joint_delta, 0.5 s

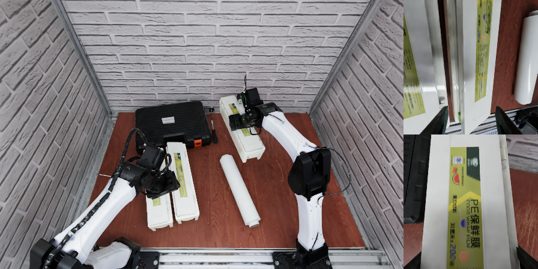R joints 20 125 119 -49 4 5, 528 -120 171, 55 14 -83, 25 -97 0, 88. L joints -23 66 55 -57 14 -41, 218 166 155, 23 -37 -90, 21 -89 42, 52. Camera -111 63 885, 62 -1 -78, 0 -100 1

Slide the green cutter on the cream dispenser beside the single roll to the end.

R502498504514501500489 L511274325570609435501
